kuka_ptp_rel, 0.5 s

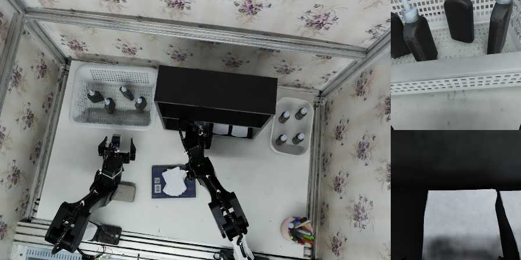R joints 35 130 79 13 26 19, 501 -25 44, 85 7 -53, 8 -100 -1, 66. L joints -12 88 22 40 -21 -2, 375 285 78, 89 18 -41, 14 -98 -13, 95. Camera 157 -62 1481, 22 4 -97, 20 -98 1

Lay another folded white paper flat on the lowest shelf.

R: PTP_REL {A1 -0.41, A2 2.47, A3 1.81, A4 0.74, A5 -0.31, A6 -0.27}
R: GRIP(64.1)
